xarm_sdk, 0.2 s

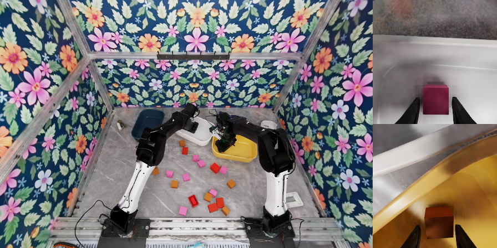R 393 -158 33, 12 5 -99, 63 -77 4, 45. L 544 15 32, 47 -24 -85, -47 -88 0, 45. Camera -152 50 875, 65 0 -76, 0 -100 0
right.set_servo_cartesian([392.7, -158.2, 33.0, 177.7, -6.9, 39.7])
right.set_gripper_position(399)
left.set_servo_cartesian([543.8, 15.0, 32.3, -179.9, -31.8, -27.9])
left.set_gripper_position(398)

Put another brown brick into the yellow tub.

right.set_servo_cartesian([390.2, -157.4, 66.3, 177.8, -7.3, 39.1])
right.set_gripper_position(397)
left.set_servo_cartesian([540.9, 16.8, 64.6, -179.9, -31.7, -27.9])
left.set_gripper_position(465)
